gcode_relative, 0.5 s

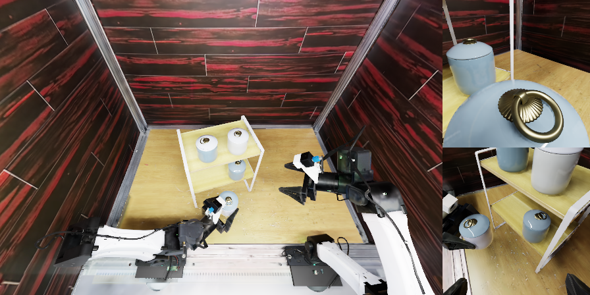R 173 -149 355, 37 82 -44, 91 -41 0, 86. L 144 35 207, 72 -69 -9, -69 -72 -1, 74. Camera -114 59 876, 62 0 -78, 0 -100 0

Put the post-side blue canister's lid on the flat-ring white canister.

T1 G91 G1 X0.1 Y0.1 Z-0.2 A-0.1 B0.0 C0.3 S86.3
T2 G91 G1 X61.9 Y42.0 Z5.7 A0.0 B-0.9 C35.1 S58.1
